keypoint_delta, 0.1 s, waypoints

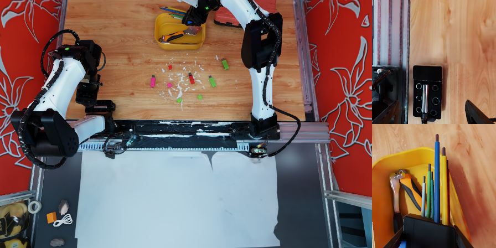R 14 736 598, -56 81 16, 30 2 95, 55. L -380 746 257, -39 91 -14, -2 15 99, 78. Camera 843, 0 98 19, 100 0 0

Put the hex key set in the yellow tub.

R510491506512500537486498461 L500500500500501504500499496
